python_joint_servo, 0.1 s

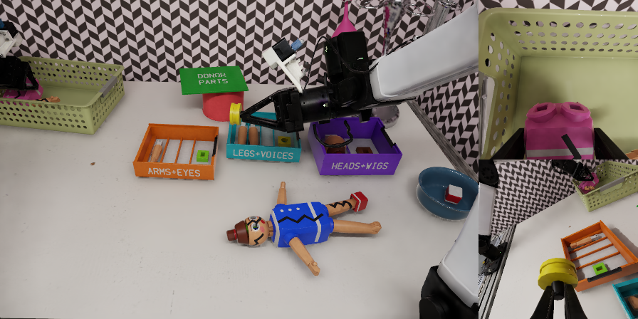R joints 12 98 56 1 -68 -15, 341 -71 154, 8 96 -26, 89 -19 -41, 12. L joints 20 139 120 -34 19 21, 593 457 72, 64 -11 -76, -15 -99 2, 60. Camera -157 -24 480, 76 -5 -65, -4 -100 3
right.servo_j([0.212, 1.716, 0.969, 0.017, -1.181, -0.266])
right.gripper.move(0.012)
left.servo_j([0.341, 2.420, 2.098, -0.593, 0.331, 0.364])
left.gripper.move(0.060)

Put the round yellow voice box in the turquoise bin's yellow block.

right.gripper.move(0.000)
left.servo_j([0.347, 2.388, 2.031, -0.519, 0.349, 0.381])
left.gripper.move(0.020)
